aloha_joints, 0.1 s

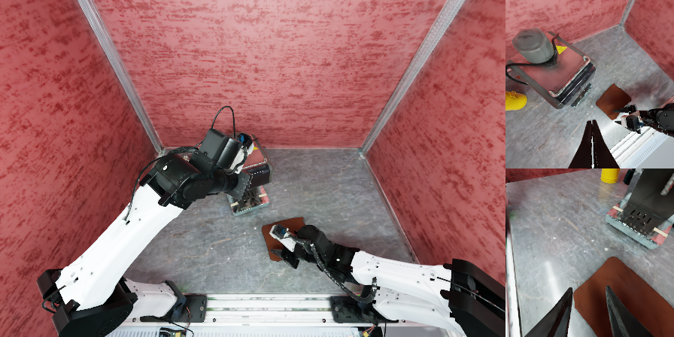R joints 54 71 23 9 -6 -8, 181 -31 84, 38 67 -64, 89 -45 7, 40. L joints -40 81 102 -68 -3 -9, 273 83 351, 54 -38 -75, -52 -85 6, 0. Camera -53 59 798, 64 0 -77, 0 -100 1
[-0.693, 1.417, 1.772, -1.192, -0.055, -0.158, 0.00, 0.935, 1.237, 0.396, 0.157, -0.099, -0.144, 0.42]

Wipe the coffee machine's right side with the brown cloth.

[-0.581, 1.549, 1.967, -1.268, -0.052, -0.104, 0.00, 1.022, 1.283, 0.412, 0.177, 0.144, 0.057, 0.42]
